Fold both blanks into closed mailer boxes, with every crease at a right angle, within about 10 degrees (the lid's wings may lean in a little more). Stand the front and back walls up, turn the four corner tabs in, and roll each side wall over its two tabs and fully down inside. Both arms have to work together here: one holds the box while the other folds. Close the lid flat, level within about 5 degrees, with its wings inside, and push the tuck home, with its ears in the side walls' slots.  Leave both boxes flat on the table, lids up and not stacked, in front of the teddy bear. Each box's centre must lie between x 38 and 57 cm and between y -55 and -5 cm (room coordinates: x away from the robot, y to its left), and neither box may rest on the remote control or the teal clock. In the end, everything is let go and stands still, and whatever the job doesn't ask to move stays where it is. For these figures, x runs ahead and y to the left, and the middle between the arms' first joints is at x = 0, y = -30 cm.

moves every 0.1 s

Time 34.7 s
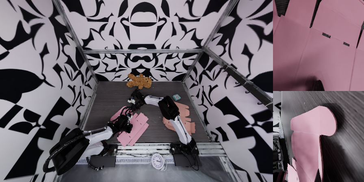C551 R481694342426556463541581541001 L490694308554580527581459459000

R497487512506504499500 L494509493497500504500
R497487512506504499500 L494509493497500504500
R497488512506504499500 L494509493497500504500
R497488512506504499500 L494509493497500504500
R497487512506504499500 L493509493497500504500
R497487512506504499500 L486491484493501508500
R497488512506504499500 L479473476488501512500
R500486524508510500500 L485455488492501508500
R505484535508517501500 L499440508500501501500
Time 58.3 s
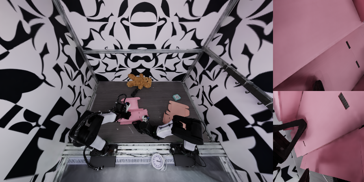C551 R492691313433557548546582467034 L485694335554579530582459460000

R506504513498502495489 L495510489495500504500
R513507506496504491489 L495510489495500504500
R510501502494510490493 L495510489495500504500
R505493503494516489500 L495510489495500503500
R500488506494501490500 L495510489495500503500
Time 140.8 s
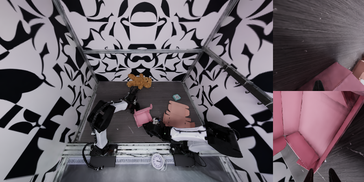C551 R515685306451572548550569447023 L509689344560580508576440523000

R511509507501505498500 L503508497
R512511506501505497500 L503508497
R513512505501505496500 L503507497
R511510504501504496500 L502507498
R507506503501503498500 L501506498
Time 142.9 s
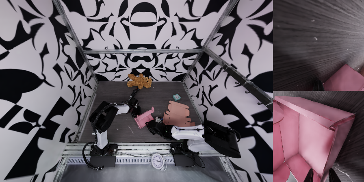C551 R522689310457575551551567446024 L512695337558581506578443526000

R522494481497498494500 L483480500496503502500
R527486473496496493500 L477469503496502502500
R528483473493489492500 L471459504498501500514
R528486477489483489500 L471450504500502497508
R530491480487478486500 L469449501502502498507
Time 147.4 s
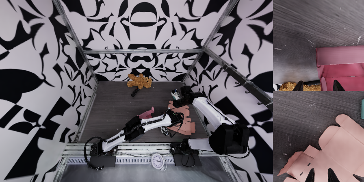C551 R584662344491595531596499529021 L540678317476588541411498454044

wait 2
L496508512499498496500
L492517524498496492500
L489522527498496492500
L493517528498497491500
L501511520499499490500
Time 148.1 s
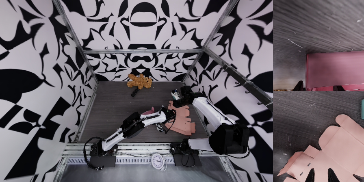C551 R584662344491595531596499529021 L533687324472588539413495450044

L503511512499500492500
L502508505499501494490
L502505503498500495490
L505500501498500495481
L508497503498500495487
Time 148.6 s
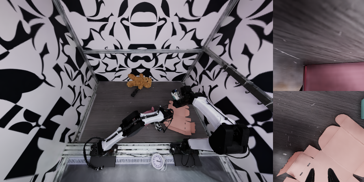C551 R585662344492595531596499529021 L532692327474588539413496451025

L509496503498499495483
L510496503498499495489
L509497502498499496489
L505501501498499497495
L502504499
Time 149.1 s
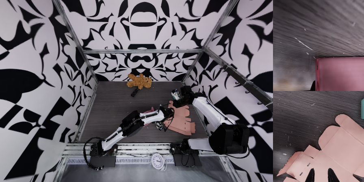C551 R585662344492595531596499529021 L534690328477589539413499451005

L502505499
L501505499
L501505499
L501504499
L502504499
L502504499
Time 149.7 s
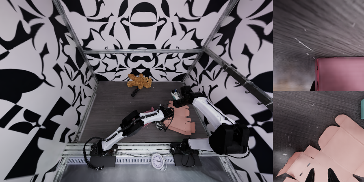C551 R585662344492595531596499529021 L534690328477589539413499450005

L501503499
L501503500
L501503500
L501503500
L501502500
L501502500
L501502500
L501502500
L501502500
hold
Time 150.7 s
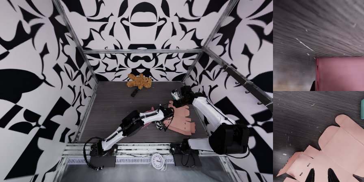C551 R585662344492595531596499529020 L534691328477590538413499450005

L499500509501507499500
L497498518501514498500
L488498526502519498500
L480497535502520499500
L471498538502519500500
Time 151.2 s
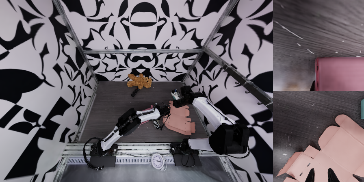C551 R585662344492595531596499529020 L532691334486591539407501464006

L467497539503519501500
L465497531502516502500
L466496524502513503500
L474498513501507503500
L480500503500503504500
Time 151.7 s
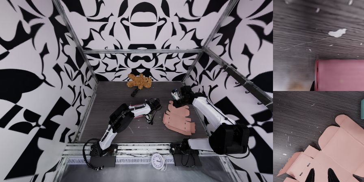C551 R585662344492595531596499529020 L522692344492591541403502478006

L486500499500501504500
L487500498500500504500
L487500498500500504520
L487500498500500504520
L488498498501500503512
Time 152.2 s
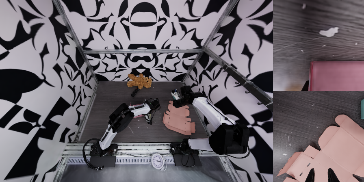C551 R585662344492595531596499529020 L520693344491591540402500478024

L491496498
L494495498
L498490501
L500489502
L500489502
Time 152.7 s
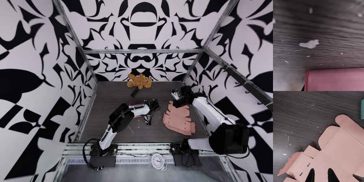C551 R585662344492595531596499529020 L518694343489591540402497478025

L499480497502500501500
L497473491500499502500
L498468487501499502500
L502464486502498501500
L510462482504499499506
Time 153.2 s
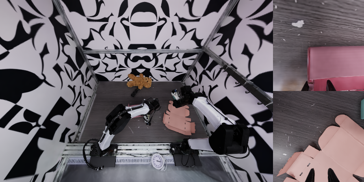C551 R585662344492595531596499529020 L515686341486590541403495478025

L515461480505500497506
L512472486503500498500
L507483493
L504492500
L503496500
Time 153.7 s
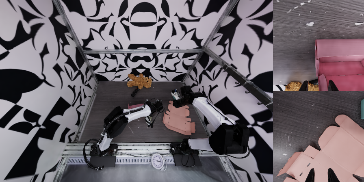C551 R585662344492595531596499529020 L519677336488589544402497480030

L504496501
L504496502
L504497502
L502500501
L501502500
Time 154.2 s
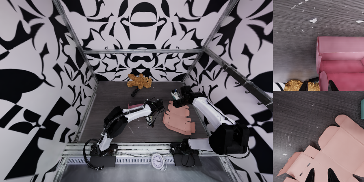C551 R585662344492595531596499529020 L519676336489589544402498478030

L501502500
L501503500
L500503500
L500503500
L500503500
L500503500
L500503500
L500503500
L500503500
L500503500
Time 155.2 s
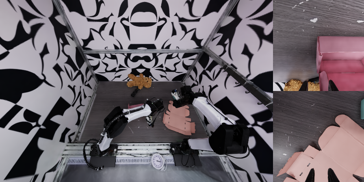C551 R585662344492595531596499529020 L519676336488589544402498478030

L500502500
hold
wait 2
L483492484501498498500
L466484468501496496500
L450477452500493494500
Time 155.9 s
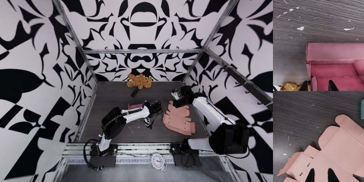C551 R585662344492595531596499529020 L512677331486589543403496476030

L451464446501492489500
L450466455497475478495
L443477463492460470495
L438486468487451466491
L434489471484448465494
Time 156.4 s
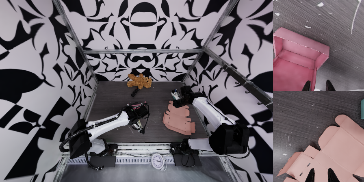C551 R585662344492595531596499529020 L493665318496592539416518449023

R479502490497519514493 L446491485482448467490
R457503481495538527493 L458493500479449469493
R442505471493546535491 L466497512477449470491
R438508467491548538494 L471497515476449470495
R441508471492546537489 L474490518479448469490
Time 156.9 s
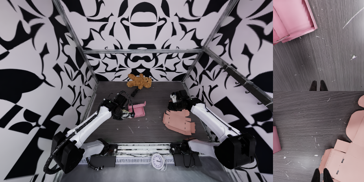C551 R567662335477591534596528492004 L467662323508598520489521403004

R442508475494544536492 L476487521480447469493
R442509485501532529500 L488492525477447472500
R443510494508521522500 L501497529473447475500
R444512501512515518500 L513500533470448476500
R446513503514514516500 L515500533469448476500
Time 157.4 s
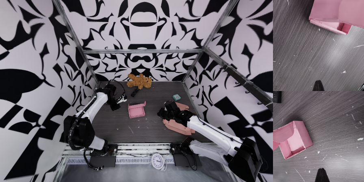C551 R542667324460581543579554472000 L460662338524597503556488418000

R446511503515514517500 L512498533469446476500
R446511503516514517500 L511496534469446476500
R444509502516512518500 L512495537470447476500
R441506502516510519500 L513495541471448475500
R447503510519508521500 L536503532473459475500
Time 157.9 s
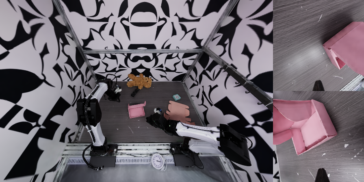C551 R521674319451569554570567477000 L461664355543590495586457471000

R455503517521506522500 L558511521476469474500
R466509521521506521500 L573519509476478474500
R469512520520505519500 L581522504477483475500
R478517516516503513500 L563515491483491483500
R488522514512502507500 L541507481488496491500
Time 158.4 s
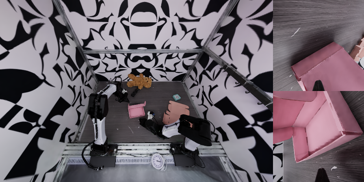C551 R506689322444552564559580488000 L483675359562577486578438511000

R496509513509502505500 L522496483494499494500
R500499510507502504500 L512491489497499494500
R500491508506502504500 L507488494499499494500
R502494507505502502500 L506488494499499494500
R504497506504503501500 L506488493499499494500
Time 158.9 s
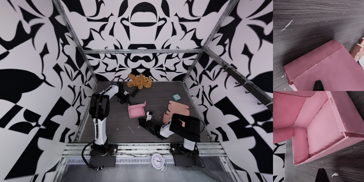C551 R504690323441547566556582491000 L486677357562577483578439513000

R505499506504503500500 L506488493499499494500
R505501504503502499500 L505488495500500494500
R505504502 L504488498501500496500
R505504501 L503491499501500497500
R504504500 L501496500
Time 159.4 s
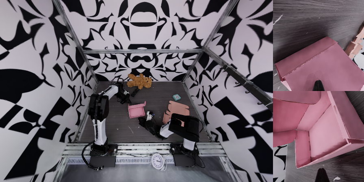C551 R505689324442544569556583494000 L488673356566573484575435514000

R503503500
R501502499 L499502499
R501502499 L499502499
L499503499
L499503500
L499502500
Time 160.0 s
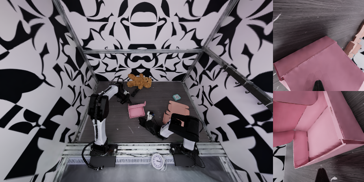C551 R506690324443545569556582493000 L488673356567573484574435514000

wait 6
L488499510506500497500
L477496520513500493500
R510496497500512500500 L456499516519493492500
R520491493501524500500 L442502506524486492500
R523484494501534504500 L459501490523483494500
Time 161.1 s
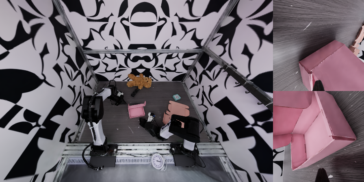C551 R508690322451545574556582487000 L472677355571570499570430516000

R522475498502539510500 L483495488524484496500
R514468505503539513500 L501493492524484497500
R506465506504535515500 L506496493523483497500
R497469517503521511500 L519500487520482498500
R494475530502508506500 L532502482518482499500
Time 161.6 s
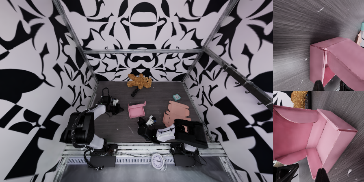C551 R507680324472538588536589473000 L472680339570567525565426517000

R496485544502503502500 L542502490514490500500
R495490551 L542500504510495499500
R489494543501498500500 L527500520509496499500
R487499532500497500500 L514506518507497500500
R487499526500497500500 L504513513505497501500
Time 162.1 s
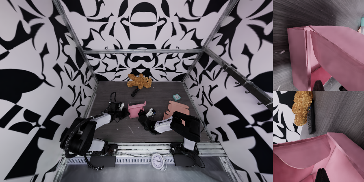C551 R509680341478537590534590472000 L485683334570565529565425513000

R488498526501499500500 L502517508503498501500
R491497519 L501512507503498501500
R491495510 L501508507503498501500
R492494502 L499507505502498502500
R492494501 L499507505501498502500
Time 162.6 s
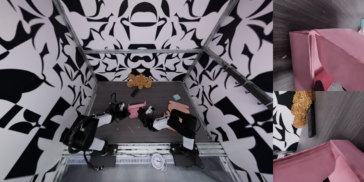C551 R508681347479537590534589471000 L485685334571564531564424512000

R492494501 L499507504501498502500
R492494501 L499507504501498503500
R493494501 L499506503501498503500
R495496501 L498505502500498503500
R498499500 L497505501
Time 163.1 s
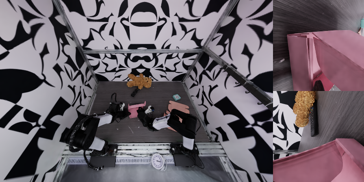C551 R507679347477536591534590472000 L486686335571563532564424511000

L497504501
L497504500
L497504500
R504500501500499501500 L497504500
R508499502 L497504500
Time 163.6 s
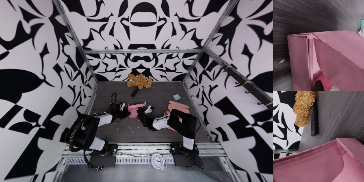C551 R506679347477536590534590473000 L486686335571563532564424511000

R514500502 L497504500
R520501502499501499500 L497504500
R517499501 L497504500
R510494500 L497504500
R505491499 L497504499
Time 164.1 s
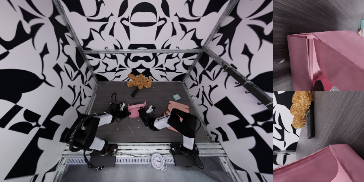C551 R510681348477538590535589471000 L486686335571563532564424511000

R505492499 L497504499
R506493499 L497504500
R506493499 L497504500
R505493500 L497504499
R503496500 L497504500
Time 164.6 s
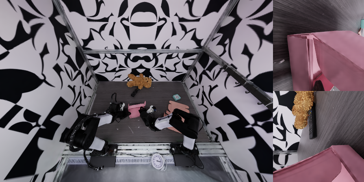C551 R511679348477537590534590472000 L486686335570563532564424511000

L497504499
R501502499 L497504499
L497504499
L497504499
L497504499
R500501495500502500500 L497504499
R499501490500504500500 L497504499
R499499470500502500500 L497504499
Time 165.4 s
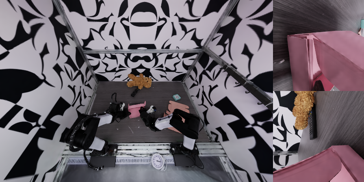C551 R511679347478537590533590472000 L486686336570563532564424511000

R497497450500500499500 L497504499
R489497434500484496500 L497504499
R482497429501471493500 L497504499
R483510448502462490500 L497504499
R479519465504457490500 L497504499
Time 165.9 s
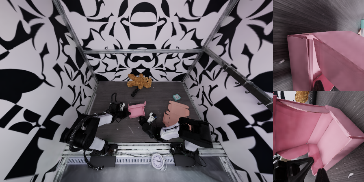C551 R507680323456540580547587483000 L486686336570563532564424511000

R485527491501469492500 L497504499
R492532508499481493500 L497504499
R493522508499490496500 L497504499
R492511503499493499500 L497504499
R489500499500495502500 L497504499
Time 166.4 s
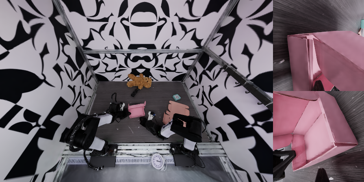C551 R508689325446546570557581491000 L486686336570563532564424511000

R490498499501496502500 L497504499
R491499499501497502500 L497504499
R492499499 L497504499
R494500500 L497504499
R496501500 L497504499
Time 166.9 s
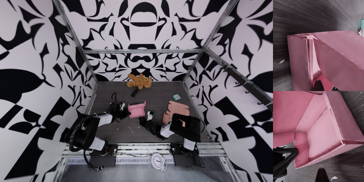C551 R506689324443545569556582493000 L486686336570563532564424511000

R497500501 L497504499
L497504499
L497504499
L497504499
L497504499
L497504499
R511497486496486496500 L497504499
